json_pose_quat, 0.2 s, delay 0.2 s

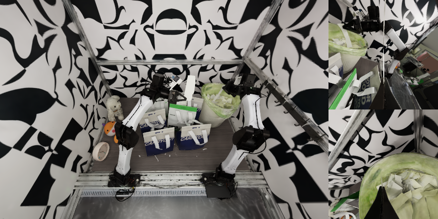R 522 -387 345, 81 14 -56, -25 -79 -56, 0. L 354 -69 405, -28 -95 -10, -80 17 58, 0. Camera -118 61 893, 63 -2 -78, -1 -100 1
{"right": {"position": [0.522, -0.387, 0.345], "rotation": [0.207, -0.849, 0.247, -0.419], "gripper": 0.000}, "left": {"position": [0.354, -0.069, 0.405], "rotation": [0.635, 0.604, -0.429, 0.218], "gripper": 0.000}}

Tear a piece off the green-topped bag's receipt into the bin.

{"right": {"rotation": [0.208, -0.849, 0.247, -0.418], "gripper": 0.032}}
